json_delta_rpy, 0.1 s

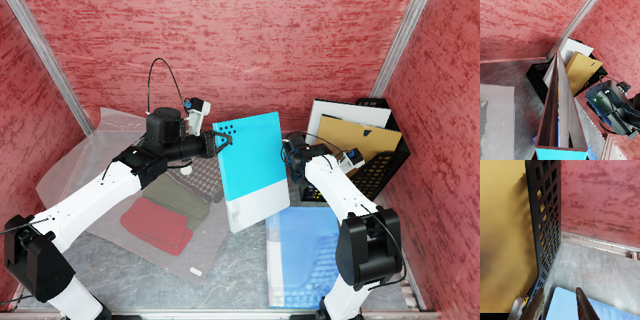R 339 -367 205, 22 -80 -55, -96 -27 1, 27. L 391 -29 331, 51 -80 -31, -57 -58 59, 20. Camera -127 -60 872, 64 -1 -77, 0 -100 1

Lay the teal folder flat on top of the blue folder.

{"right": {"grip": 0.27}, "left": {"position": {"x": -4.0, "y": -0.6, "z": -11.1}, "rotation": {"roll": -1.1, "pitch": 3.7, "yaw": -1.2}, "grip": 0.00}}
